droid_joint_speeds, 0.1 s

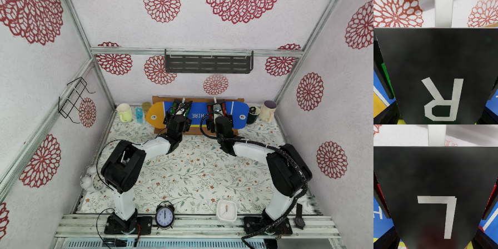R joints 31 103 61 22 31 -4, 479 -115 202, 97 -2 -26, 5 -97 24, 86. L joints -31 106 64 23 -31 7, 486 100 197, 96 -1 -27, -8 -96 -27, 90. Camera -140 60 876, 64 -1 -77, 0 -100 1

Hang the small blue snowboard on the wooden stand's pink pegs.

[-0.02, 0.05, 0.03, 0.02, -0.02, -0.01, 0.36, 0.02, 0.05, 0.05, 0.01, 0.02, 0.01, 0.36]
